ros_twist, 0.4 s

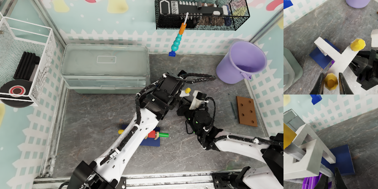R 390 -75 98, 93 25 -28, 11 -89 -44, 9. L 379 1 193, 51 -48 -71, -69 -73 -1, 20. Camera 127 179 750, 40 -8 -91, -4 -100 7

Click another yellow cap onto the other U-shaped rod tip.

right_twist: {linear: {x: 0.000, y: 0.000, z: -0.004}, angular: {x: -0.01, y: 0.01, z: 0.00}}
right_gripper: {position: 0.000}
left_twist: {linear: {x: -0.002, y: 0.001, z: 0.002}, angular: {x: 0.00, y: 0.00, z: 0.00}}
left_gripper: {position: 0.000}
